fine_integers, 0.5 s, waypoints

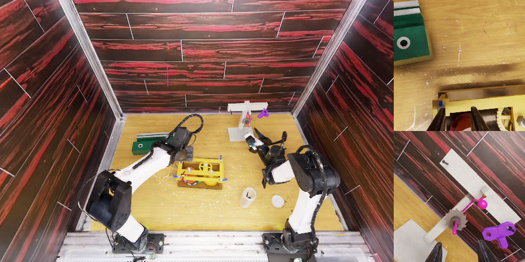R 452 -211 164, 95 29 6, 17 -70 69, 38. L 352 122 134, 51 -15 -84, -14 -99 10, 23. Camera -124 62 885, 63 0 -77, 0 -100 -1
45244,-21147,16388,16734,9858,20137,3785,35171,12201,13413,28940,-1578,8209,2338

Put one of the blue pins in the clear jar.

45240,-21147,16430,16734,9856,20136,3808,33637,14126,12138,30057,-1550,7896,2356
